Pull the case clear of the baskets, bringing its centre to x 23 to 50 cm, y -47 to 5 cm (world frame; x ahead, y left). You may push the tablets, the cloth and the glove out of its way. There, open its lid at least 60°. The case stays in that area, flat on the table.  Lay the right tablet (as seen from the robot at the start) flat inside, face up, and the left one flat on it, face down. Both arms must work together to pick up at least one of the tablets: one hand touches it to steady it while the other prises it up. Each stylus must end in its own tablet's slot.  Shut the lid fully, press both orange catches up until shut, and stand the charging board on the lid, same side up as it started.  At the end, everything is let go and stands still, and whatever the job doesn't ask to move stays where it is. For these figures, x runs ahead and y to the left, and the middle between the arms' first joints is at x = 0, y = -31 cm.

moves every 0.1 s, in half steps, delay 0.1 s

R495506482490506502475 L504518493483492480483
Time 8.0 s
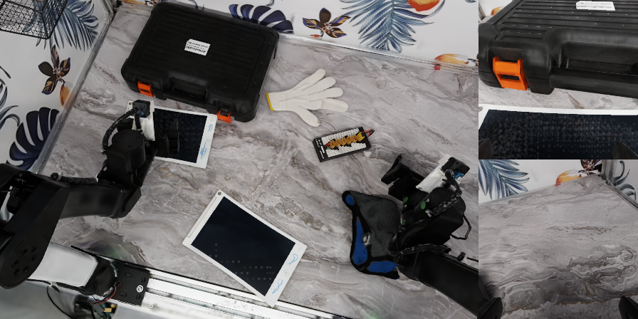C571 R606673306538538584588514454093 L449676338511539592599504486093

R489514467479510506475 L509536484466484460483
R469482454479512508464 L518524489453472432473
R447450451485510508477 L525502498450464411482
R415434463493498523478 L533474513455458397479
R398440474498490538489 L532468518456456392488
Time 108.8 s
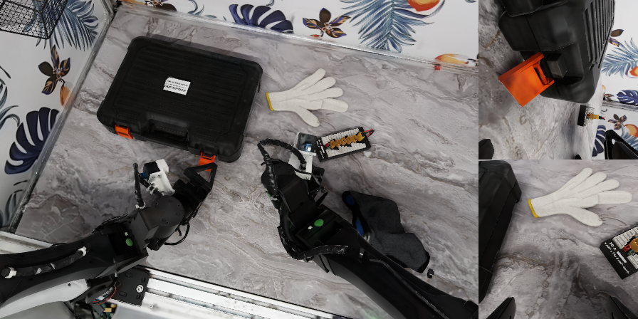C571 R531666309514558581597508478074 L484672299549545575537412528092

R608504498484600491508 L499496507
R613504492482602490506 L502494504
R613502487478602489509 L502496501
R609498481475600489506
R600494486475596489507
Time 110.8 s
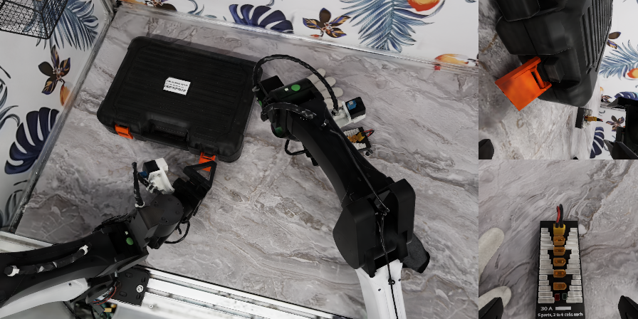C571 R557668323571568517525498403092 L484672300548544576536411528092

R500498503
hold
hold
hold
hold
hold
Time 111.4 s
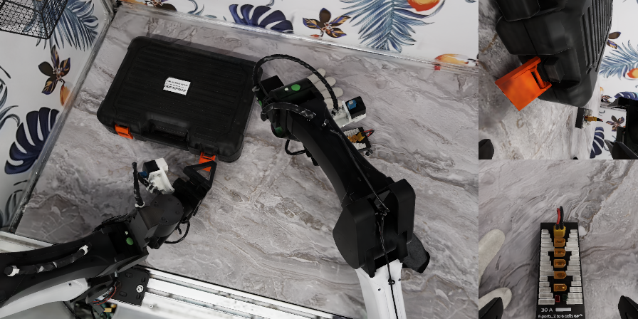C571 R557667323572568517525498403092 L484672300548544576536411528092

R499512513506498502500 L509494505503504497500
R500522524509496505500 L518488510505508494500
R509542526509496505500 L517492520507510492500
R520554526506496502500 L517498526507510492500
R528556519 L513502530505508494500
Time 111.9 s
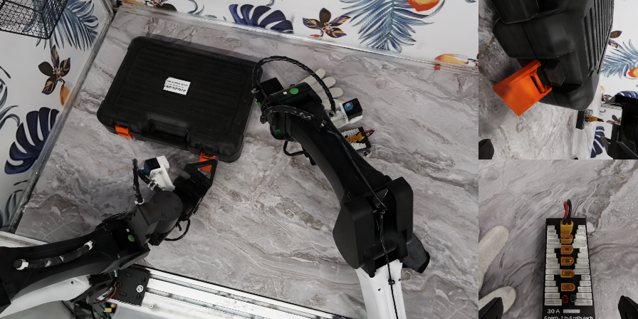C571 R557672325571568520527501404092 L484673302549544575537411527092

R534552519 L513506530504506495500
R528544514503500503500 L515500532504506495500
R519536514 L518496534504504495500
R514532512 L513496530503502497500
R516540503 L510502525500500500500
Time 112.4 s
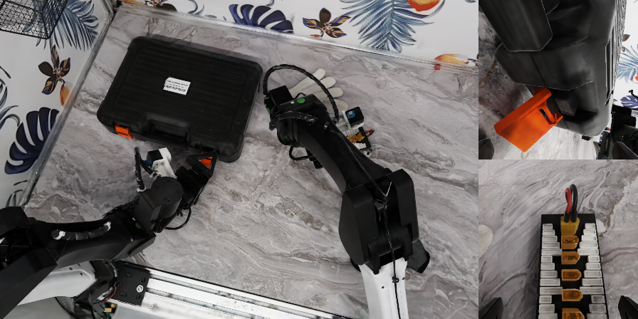C571 R562682326571568520526501403092 L484677308549545575538412529092

R514534499497500500500 L502502513499500502500
R513526498496500499500 L499502504496498505500
R513516498496500499483 L497494497496500505500
R512510495496500499483 L497486495
R511506496497500500471 L500474497
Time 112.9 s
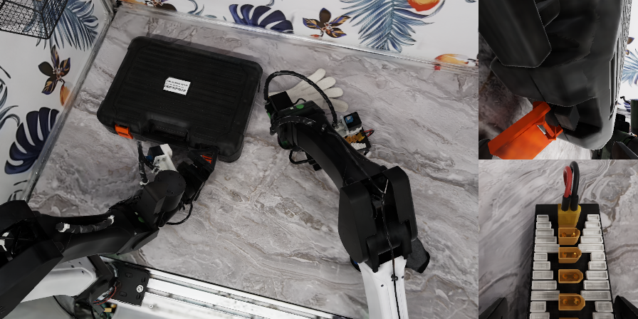C571 R562686326571568520526500403081 L484677310547547574539413531092

R511504496497500500480 L503472497
R511504496497500500482 L504474498
R511504496497500500488 L504472501499502502500
R511504496497500500488 L506468505
R511504496497500500488 L511462509504502495500
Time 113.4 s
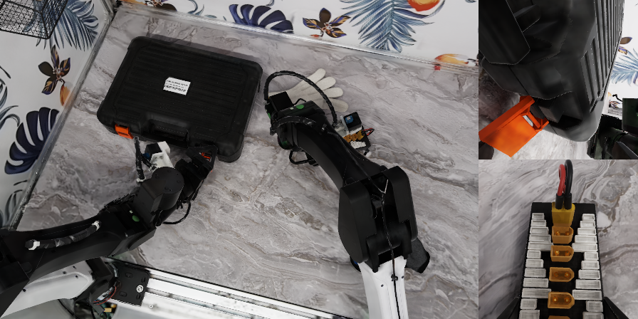C571 R563687326571567520526500404061 L483673309547549573540414532092

R508504497 L512464511505502494500
R508504497 L512462513508500494500
R508506497 L514456517509500492500
R507504495 L513454519511500491500
R502504494 L514450520512500489500
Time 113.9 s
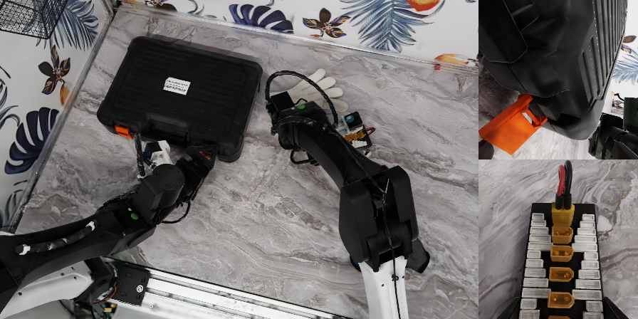C571 R564687326572567520526501404061 L483673309547552572542416534093

R501504493 L514444523515498486500
R498504493 L516440524516498488500
R498504493 L516442524517498486500
R498504493 L516442524517498486500
R498504493 L516442524517498486500
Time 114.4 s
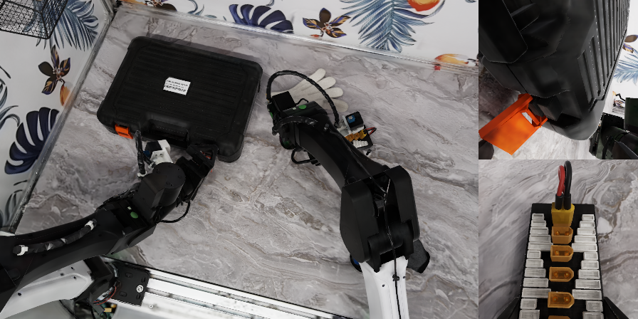C571 R564687326572567520526501404061 L483673309547553571542416535093

R498504493 L516442524517498486500
R498504493 L516442524517498486500
R498504493 L516442524517498486500
R498504493 L514442523517498486500
R498504493 L514444523517498486500
R498504493 L513448522516498488500
R498504493 L511456521515496489500
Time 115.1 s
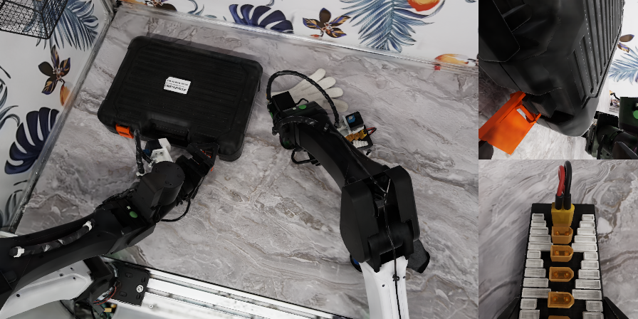C571 R564687326572567520526501404061 L484671310548551571541415533093

R498504493 L508464518514496491500
R498504493 L505474512509498492500
R498504493 L502488504504498495500
R498504493
R498504493 L501504496
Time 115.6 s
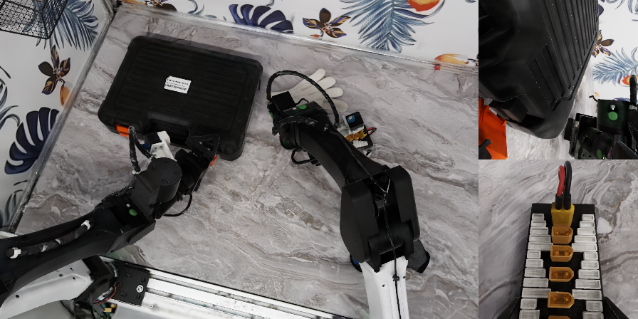C571 R564687326572567520526501404061 L485665313549544575537411528093

R498504493 L501506496
R498504493 L501506496
R498504493 L500504497
R498504493 L500504497
R498504493 L498504499
R498504493 L498504499
R498504493 L498504499
R498504493 L498504499
R498504493 L498504499
R498504493 L498506499
R501494487492500501490 L502502501
R503484479487500499490 L502500504502500501500
R502460473486502498490 L506500508
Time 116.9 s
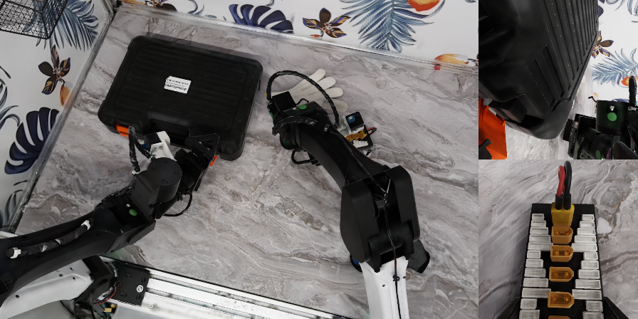C571 R564687326572567520526500404061 L485665313549544576536411529093

R502434470486502498490 L509502514
R494412476490502499490 L510502516
R488396492 L511504515
R483390501507500501490 L511508509
R487402502510502501490 L509510505
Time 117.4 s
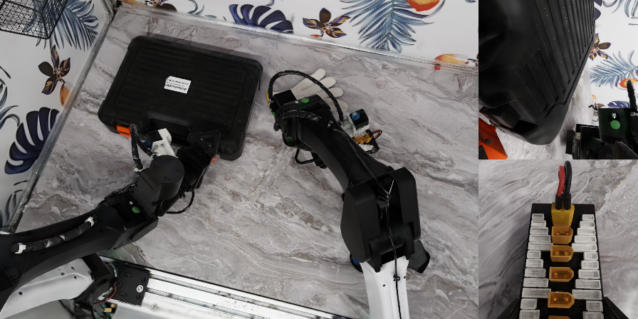C571 R565681321573568511525489404061 L486664315548543577535411528093

R486410501513500501490 L509510505497506503500
R485418505513500501490 L508510507497506503500
R482422508514500502490 L508512507496506502500
R478422513517500502490 L509512505496506502500
R478430510517500502490 L507512504497506503500
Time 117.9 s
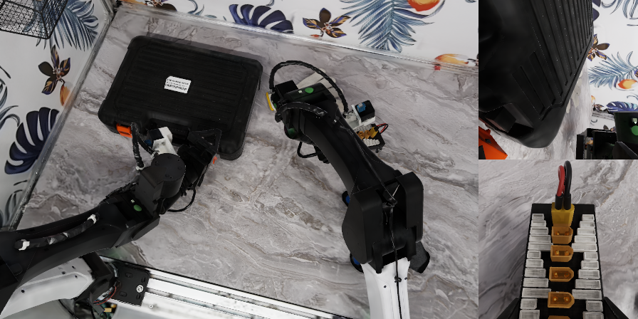C571 R565673322573568511525489404061 L487664315548542577535410528093

R479440506514498502490 L506512505497506503500
R479448511516498503490 L506512508496506505500
R480450517519498503490 L506512511496504505500
R479450518520498504490 L503512508496504505500
R480452517519498503490 L499514504
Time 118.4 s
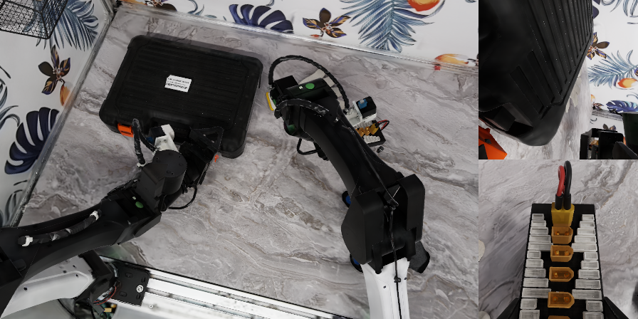C571 R564671322572568512525490404061 L488664317549542576535410528093

R481454515519498503490 L496514505
R481454515519498503490 L496514505
R481454515519498503490 L497514503
R481454515519498503490 L496514505
R483456514517498502490 L497514503
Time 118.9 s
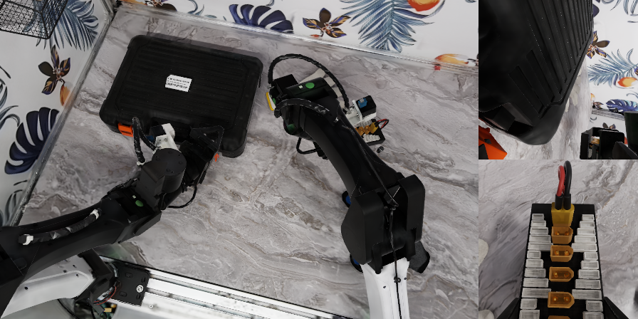C571 R564670323572568513525492404061 L488664317550543576535410528093

R489464509514500502490 L496514502
R498478506508500499490 L494514500
R504492501 L494514500
R506502502 L494514500
R506504502 L494514500
